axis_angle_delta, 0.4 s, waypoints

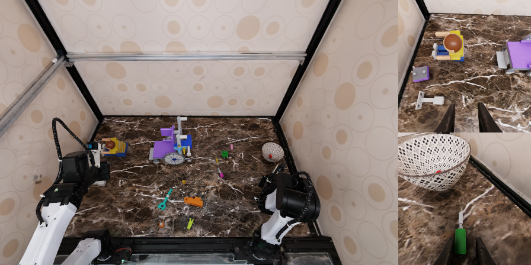R 311 -439 17, 74 -44 -51, -52 -85 -1, 27. L 276 324 209, 75 4 -66, 6 -100 0, 28. Camera -109 -58 888, 64 -1 -77, 0 -100 1

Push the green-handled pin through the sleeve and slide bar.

right position: 0.5 0.2 -0.2; rotation: -0.51 -0.01 0.86 1.6; gripper: 2.6
left position: 0.0 0.0 0.0; rotation: -0.50 -0.73 0.47 0.1; gripper: 2.7
